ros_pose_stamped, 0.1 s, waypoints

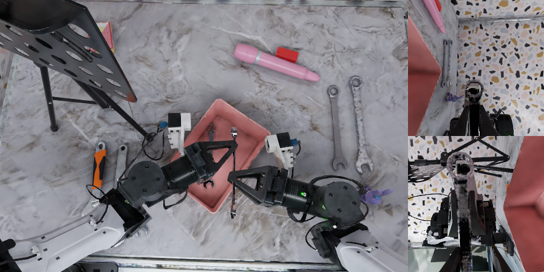R 223 -53 165, 25 97 -2, -4 -1 -100, 33. L 282 -43 174, 51 -86 -7, 1 -8 100, 13. Camera 149 0 755, 26 2 -97, 3 -100 -1
right_pose: {position: {x: 0.2231, y: -0.0530, z: 0.1652}, orientation: {x: -0.705, y: 0.104, z: -0.076, w: 0.697}}
right_gripper: {position: 0.0327}
left_pose: {position: {x: 0.2821, y: -0.0433, z: 0.1740}, orientation: {x: 0.709, y: 0.184, z: 0.190, w: 0.654}}
left_gripper: {position: 0.0127}

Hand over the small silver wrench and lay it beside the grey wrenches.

right_pose: {position: {x: 0.2291, y: -0.0522, z: 0.1749}, orientation: {x: -0.699, y: 0.097, z: -0.092, w: 0.702}}
right_gripper: {position: 0.0317}
left_pose: {position: {x: 0.2821, y: -0.0435, z: 0.1748}, orientation: {x: 0.706, y: 0.185, z: 0.189, w: 0.657}}
left_gripper: {position: 0.0000}
